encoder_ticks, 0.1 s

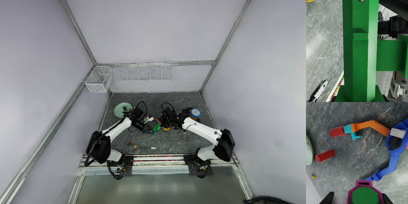R joints 48 84 67 -38 2 88, 261 -23 162, 40 41 -82, -54 -62 -57, 47. L joints -28 83 56 -50 56 -2, 171 54 153, -31 -79 -53, -38 -41 83, 39. Camera -108 38 889, 62 0 -78, -2 -100 -1
2590,3004,2810,1610,2065,3053,47,1731,2998,2686,1478,2687,2026,39

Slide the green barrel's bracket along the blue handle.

2618,3001,2811,1613,2064,3076,3,1729,3000,2684,1481,2689,2023,0
